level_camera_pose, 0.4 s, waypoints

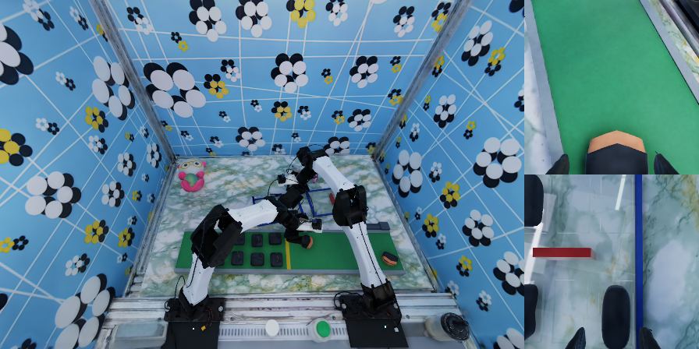R 124 838 577, -48 87 -12, -20 2 98, 39. L 168 812 344, 65 71 -25, -34 -3 -94, 63. Camera 893, -1 77 63, 100 1 0
R531709394452587488480502598039 L542703336565571475466497406063

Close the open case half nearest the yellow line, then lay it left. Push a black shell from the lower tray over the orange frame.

R531708395452587489480501598038 L541702335566571475466498406063
